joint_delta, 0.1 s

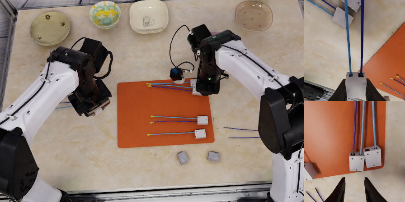R joints 26 125 99 -67 1 -56, 371 -129 45, -1 -3 -100, 99 -15 -1, 33. L joints -18 100 77 -72 2 -55, 279 206 101, -8 -1 -100, 59 -81 -4, 24. Camera 6 12 853, 37 4 -93, 1 -100 -4

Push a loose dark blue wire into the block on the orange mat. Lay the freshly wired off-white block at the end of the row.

R499498501501495499501 L528472460531491371476
